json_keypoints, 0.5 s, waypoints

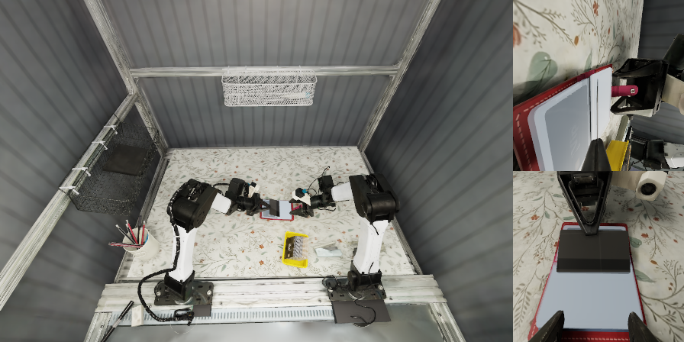R 340 -125 22, 8 88 -47, 100 -8 1, 53. L 338 -12 33, 5 -91 -41, -2 -41 91, 0. Camera -148 42 876, 64 -1 -77, -2 -100 -1
{"right": {"points": [331.3, -230.4, 78.3, 304.2, -122.1, 21.3, 376.8, -128.1, 21.9]}, "left": {"points": [332.1, 97.2, 82.5, 338.2, -16.4, 42.7, 338.7, -8.0, 24.2]}}

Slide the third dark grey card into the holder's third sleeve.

{"right": {"points": [326.9, -231.0, 70.8, 298.3, -125.3, 9.9, 370.3, -131.5, 8.2]}, "left": {"points": [331.9, 94.2, 82.7, 338.5, -19.1, 42.6, 339.0, -10.9, 24.4]}}
